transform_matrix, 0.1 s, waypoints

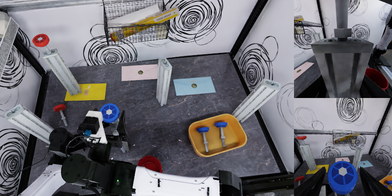R 242 120 381, 99 -12 0, -12 -99 4, 79. L 248 116 239, 30 -95 3, -95 -30 -2, 61. Camera 15 4 865, 50 1 -87, -1 -100 -1
right matrix: 0.005 -0.124 0.992 0.242 0.043 -0.991 -0.124 0.120 0.999 0.043 0.000 0.381; gripper: 0.079
left matrix: -0.024 -0.953 0.303 0.248 0.020 -0.303 -0.953 0.116 1.000 -0.017 0.026 0.239; gripper: 0.061

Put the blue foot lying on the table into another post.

right matrix: -0.001 -0.101 0.995 0.244 -0.006 -0.995 -0.101 0.120 1.000 -0.006 0.000 0.395
left matrix: -0.006 -0.950 0.314 0.249 0.015 -0.314 -0.949 0.116 1.000 -0.001 0.016 0.236; gripper: 0.039
